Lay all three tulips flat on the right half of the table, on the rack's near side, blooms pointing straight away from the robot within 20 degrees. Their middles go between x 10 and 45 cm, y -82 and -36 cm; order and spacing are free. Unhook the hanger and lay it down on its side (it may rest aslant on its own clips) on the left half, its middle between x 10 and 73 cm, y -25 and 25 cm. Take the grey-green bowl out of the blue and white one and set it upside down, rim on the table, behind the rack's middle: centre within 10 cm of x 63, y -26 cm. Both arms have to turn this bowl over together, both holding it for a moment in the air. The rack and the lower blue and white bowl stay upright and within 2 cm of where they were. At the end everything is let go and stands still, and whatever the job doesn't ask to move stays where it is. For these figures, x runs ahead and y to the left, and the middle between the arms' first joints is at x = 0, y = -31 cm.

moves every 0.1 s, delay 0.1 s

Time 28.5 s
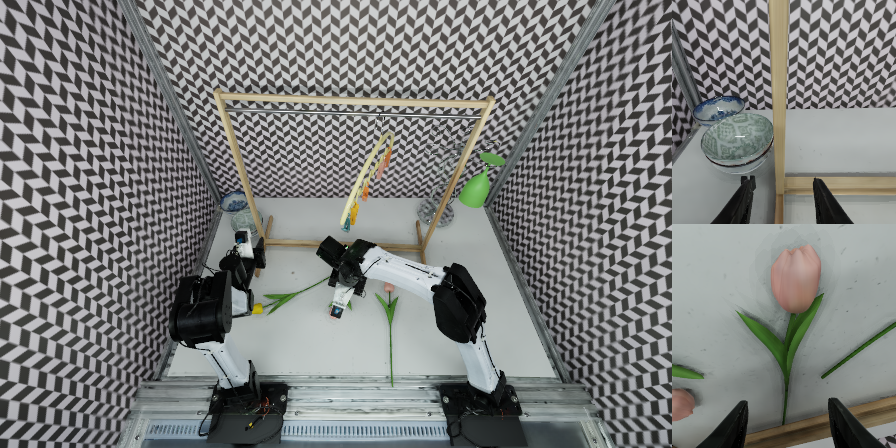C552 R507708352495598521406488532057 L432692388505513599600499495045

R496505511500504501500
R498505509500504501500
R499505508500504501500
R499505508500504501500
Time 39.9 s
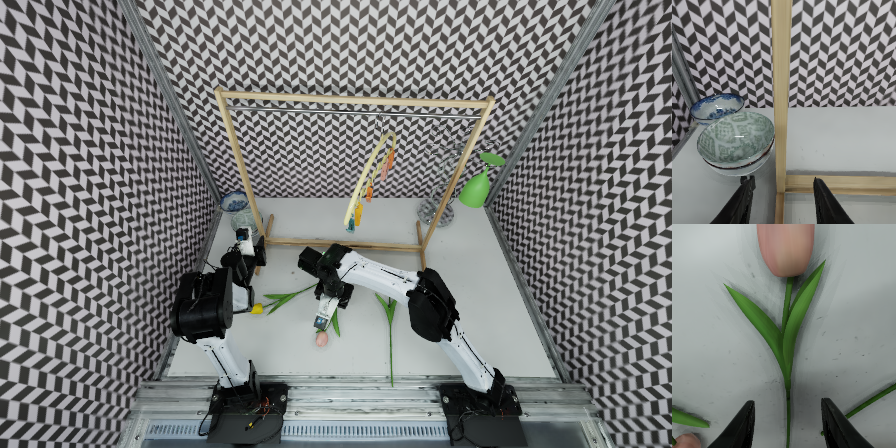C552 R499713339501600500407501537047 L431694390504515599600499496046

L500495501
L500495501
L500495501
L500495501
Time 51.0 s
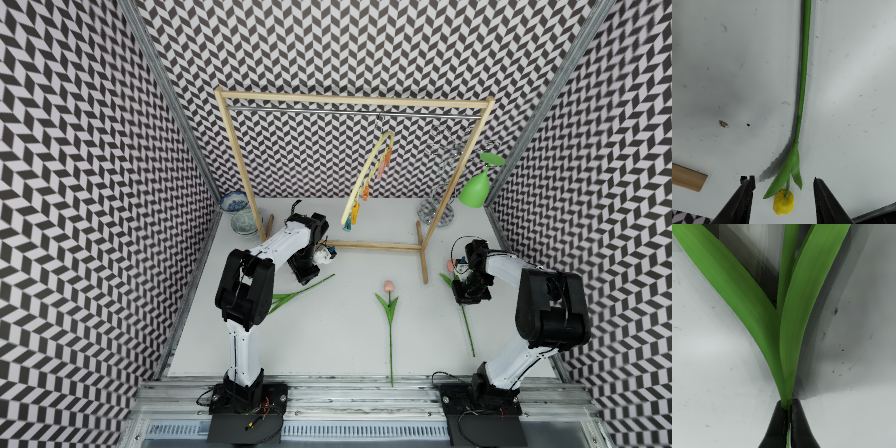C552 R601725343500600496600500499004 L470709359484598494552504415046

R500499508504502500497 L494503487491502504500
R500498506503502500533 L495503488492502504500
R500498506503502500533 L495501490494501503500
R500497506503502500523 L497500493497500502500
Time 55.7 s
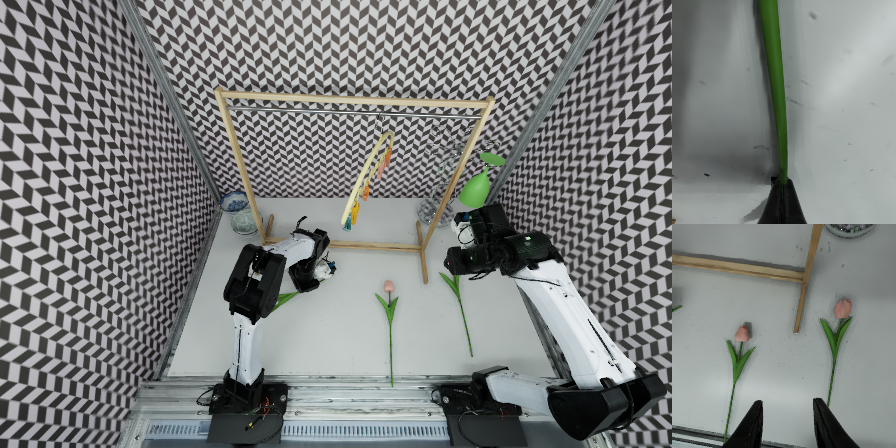C552 R576664345489590543599506512036 L469725355480597489549501413004

R497494502 L500504498
R498498502 L499504498
R498500502 L499504498
R498500502 L499504498
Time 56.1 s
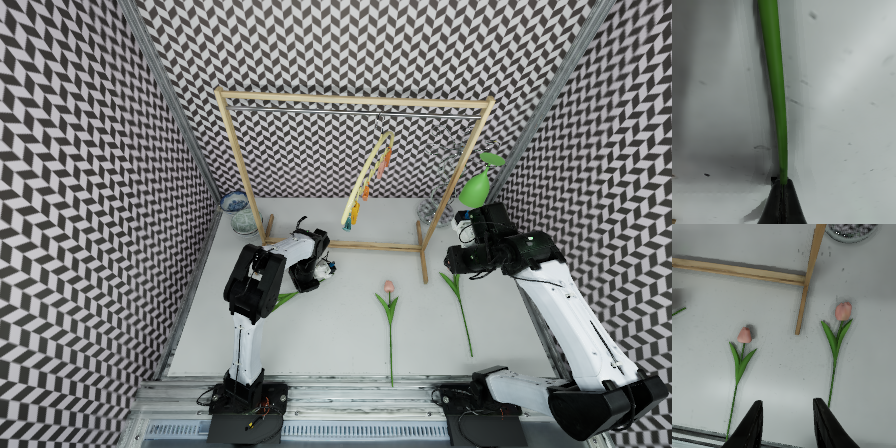C552 R575662346489589544599507512036 L469725355480597489548501413004

R498500502 L500504498
R499500502 L499504498
R499500502 L499504498
R500500502 L499504498
R500500502 L500504498
R501500502 L500504498
R501501502 L499504498
R501501502 L499504498
R501501502 L499504498
R500501502 L500504498
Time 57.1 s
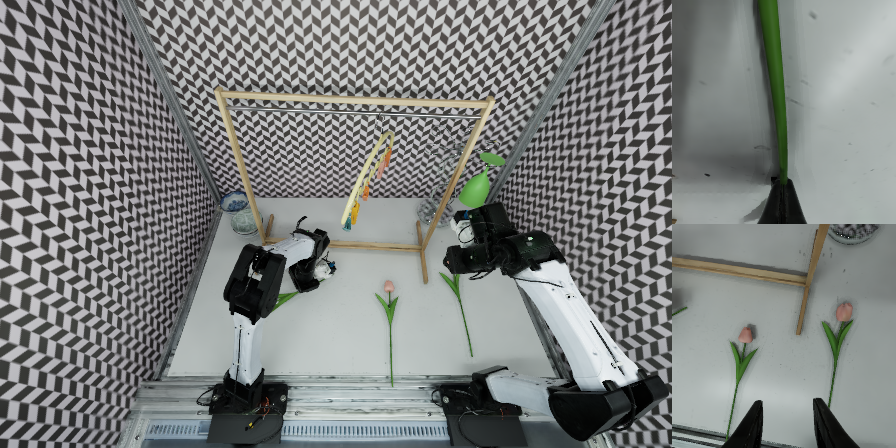C552 R575662346489589544599506513036 L469725355480597489548501412004

R500501502 L500504498
L500504498
L499504498
L499504498
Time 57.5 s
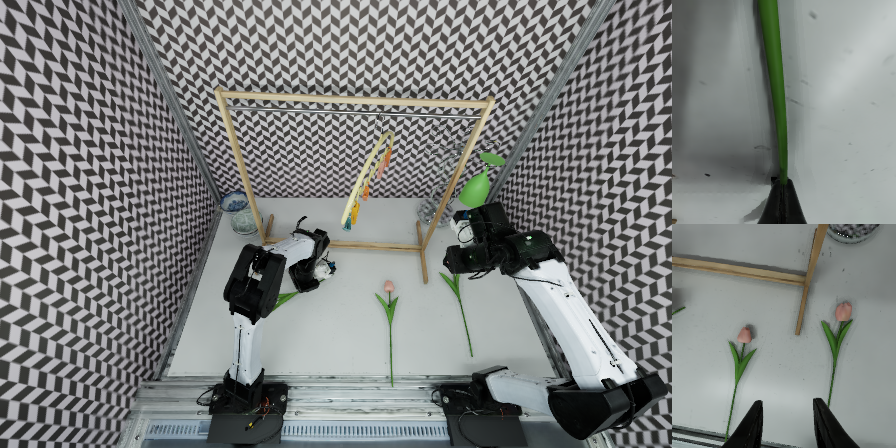C552 R575662346489589544599506513036 L469725355479597490548501412004

L500499498
L500494498
L500474498498504500498
L500455498498508500498
L503448498499514500498
L506447497501520500498
L509455493502524500498
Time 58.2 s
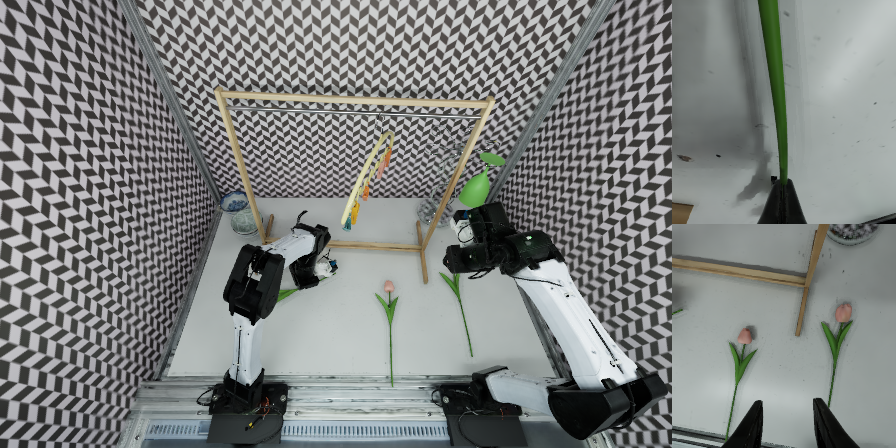C552 R575662346489589544599506513036 L470718355478597489537498407004

L510463493502527500498
L513472494502527499498
L515478494502528499498
L518481492502528499498
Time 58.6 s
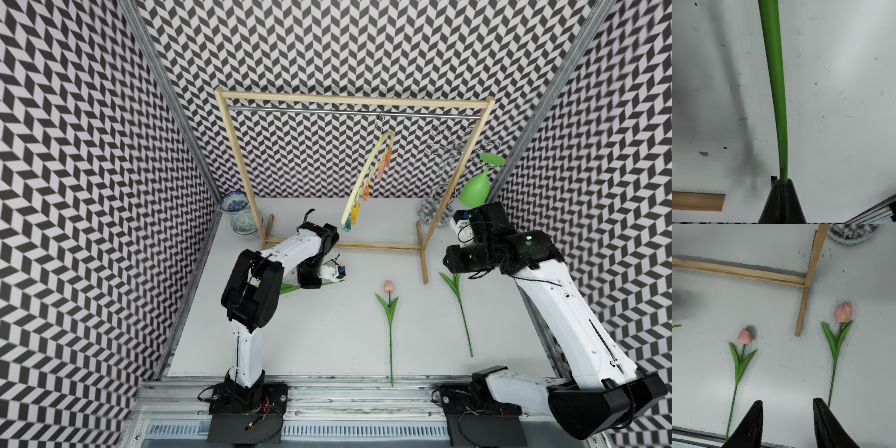C552 R575662346489589544599506513036 L475713353476597494510496401004

L521482491503528498498
L525483492504528498498
L527483492505527497498
L531483492505527497498
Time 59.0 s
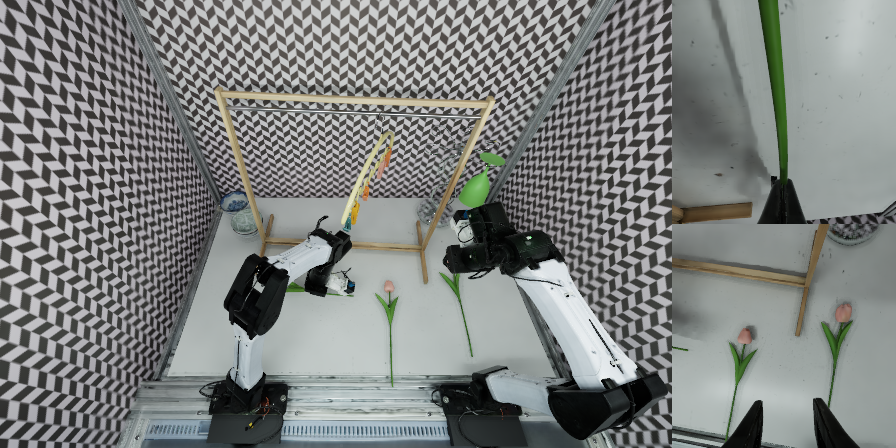C552 R575662346489589544599506513036 L482712348474597499479494402004

L533483491504527496498
L536483490504526496498
L538482490504526496498
L540482489504525496498
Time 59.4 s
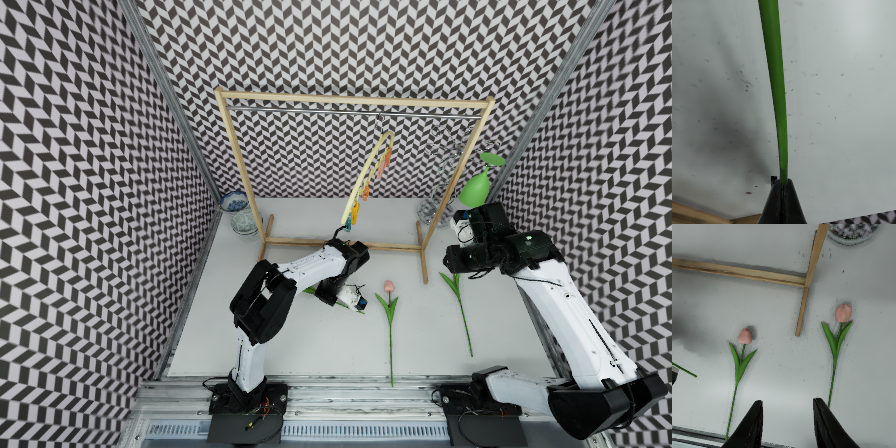C552 R575662346489589544599506513036 L493713342476597506452493413004

L543482490504525495498
L545483491504524495498
L545485490504523496498
L545489489503522497498
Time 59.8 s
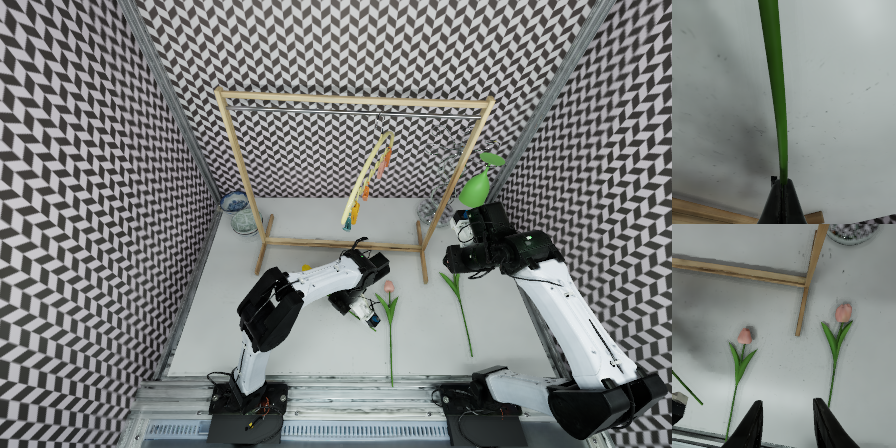C552 R575662346489589544599506513036 L506710337481597513429496429004

L544490488502521497498
L544489488502520497498
L544488488502519497498
L544488487502519497497
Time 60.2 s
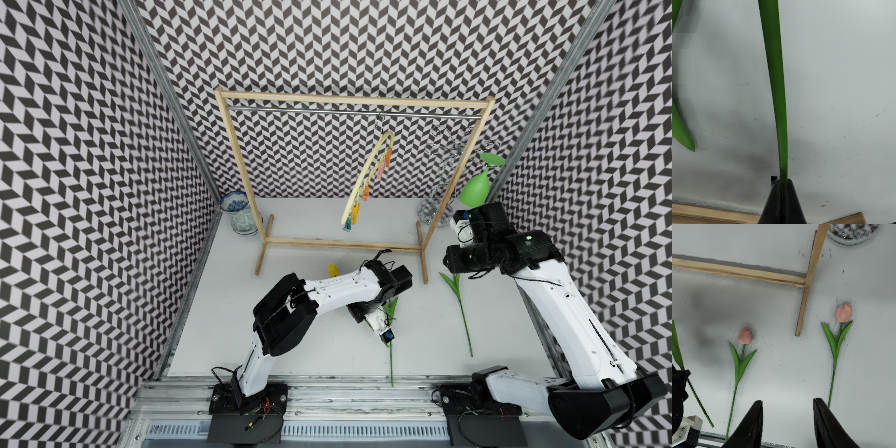C552 R575662346489589544599506513036 L520711331486597517415497448004

L542488486501518498498
L540489484501518499498
L540489484501518499498
L539489483500517499497
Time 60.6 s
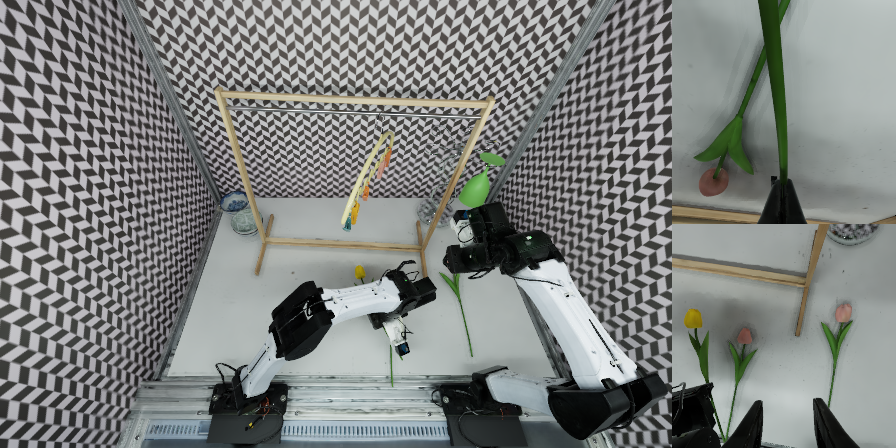C552 R575662346489589544599506513036 L534711326491597521406498467004

L538490483500517500498
L538492483500516500497
L536495483500516500498
L535499482500515500497
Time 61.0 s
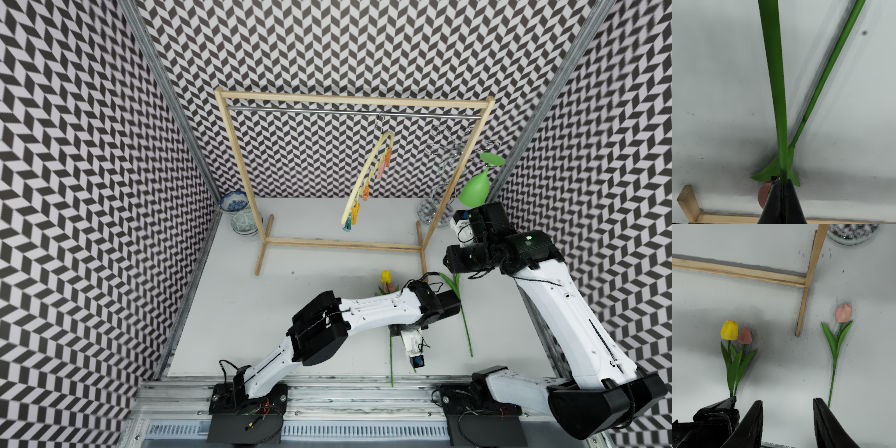C552 R575662346489589544599506513036 L548712320495597522401499485004

L534503483500515500498
L533504484500514500498
L522500489500509500498
L515502492500507500498
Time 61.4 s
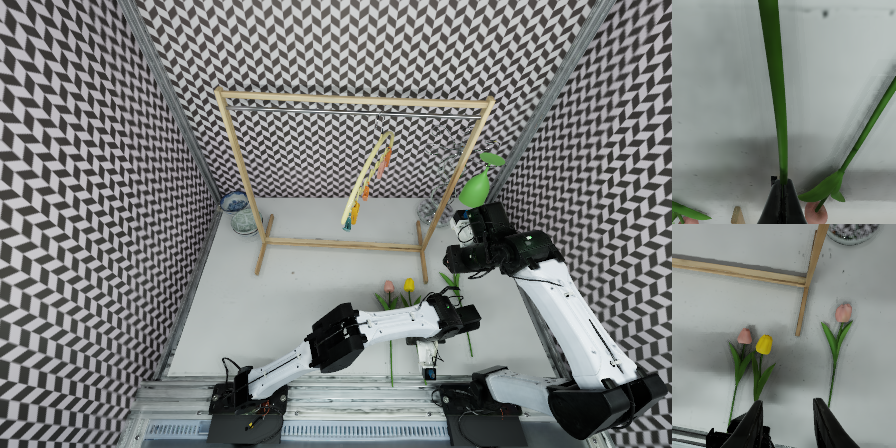C552 R575662346489589544599506513036 L560717315499597523400498501004

L510503494500505500497
L511504495500504499498
L510501496500503498497
L509500497
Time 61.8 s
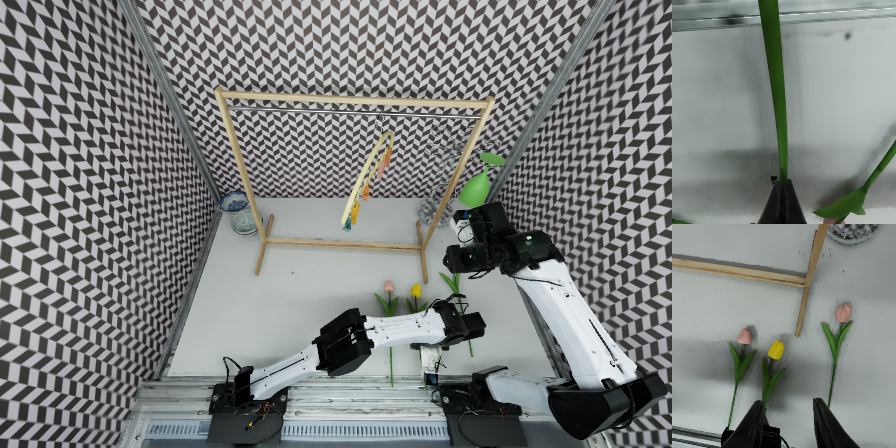C552 R575662346489589544599506513036 L561721313496597522400495506004

L509498499500500496498
L508500501500499496498
L505503500
L504505500
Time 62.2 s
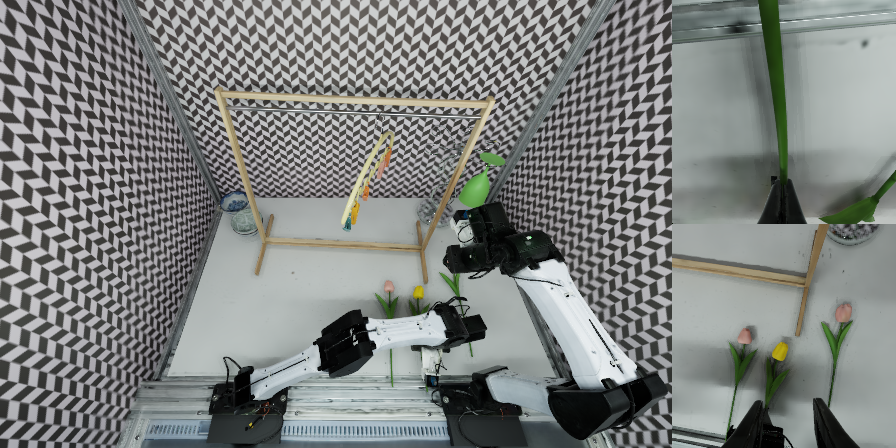C552 R575662346489589544599506513036 L562722313498597523400497507004

L503504500
L504501500
L504501500
L503501499
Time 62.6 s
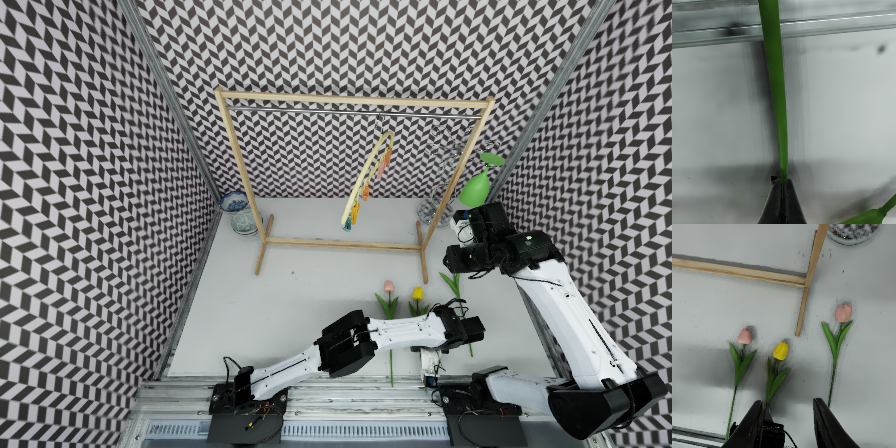C552 R575662346489589544599506513036 L562725313498597523400497507004

L503501499
L502501499500499498533
L502501499500499499533
L502499499499499498523
L506499499499499497500
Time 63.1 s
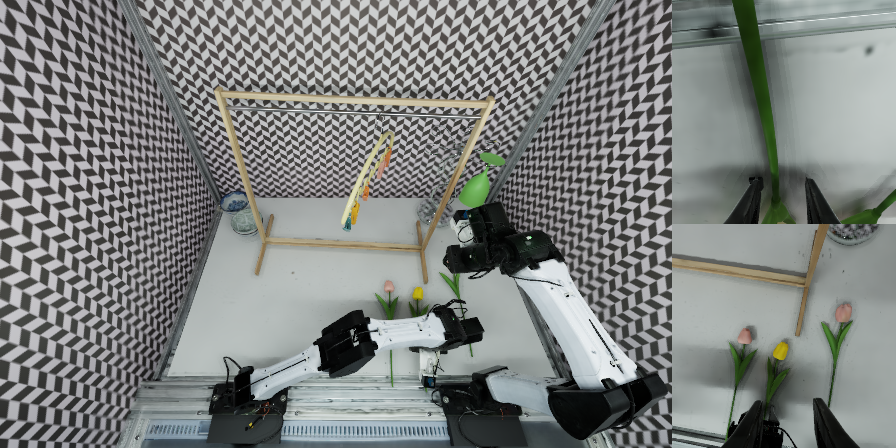C552 R575662346489589544599506513036 L561725313496597524400494508035

L506499498499499497500
L507499498499499496500
L507499498499499496500
L507499498499499496500
L507499499499499496500
L507499499499499496500
L507499499499499496500
L507499498499499496500
L507499498499499496500
L506499498499499496500
L507494499499499496500
L507488499499499496500
L506476499499498496500
L507464500499497495500
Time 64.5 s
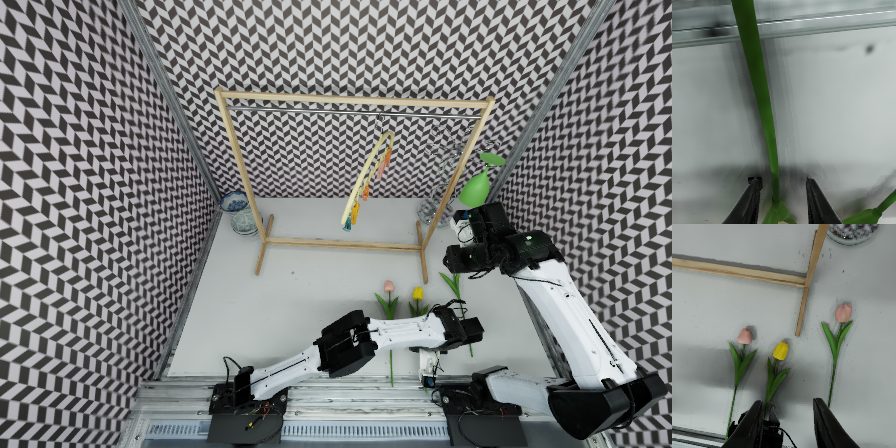C552 R575662346489589544599506513036 L562724314497597524400495508035

L500459505499492494492
L490462509499486493492
L478468514500480492495
L474463521501474487500
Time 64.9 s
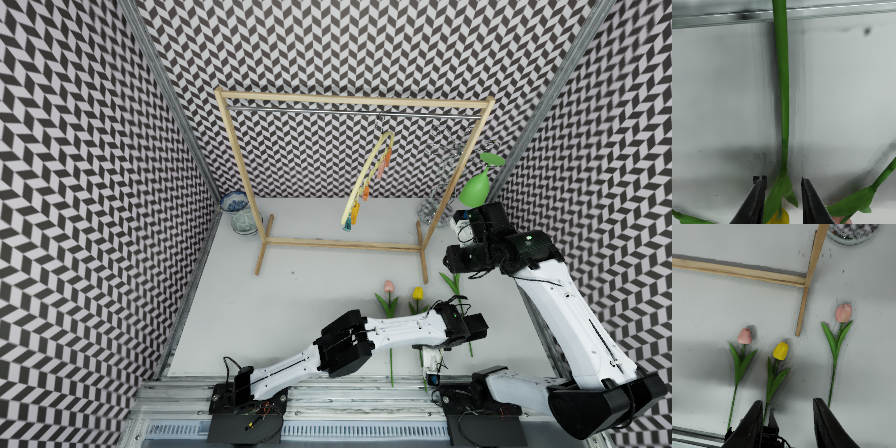C552 R575662346489589544599506513036 L559721314496597524400495502028

L478456528503470481500
L483456531505469478500
L483461529505468478500
L480467527505469479500
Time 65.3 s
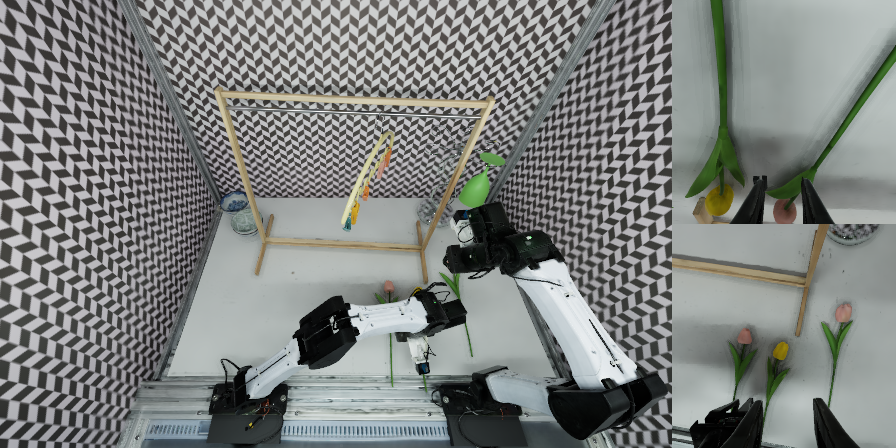C552 R575662346489589544599506513036 L548715321499597525403505477028

R495499498502501502500 L478470527504468479500
R490497496505501504500 L477470528504468479500
R479494493511502509500 L477470529505468479500
R472489492516503513500 L476471528505468479500
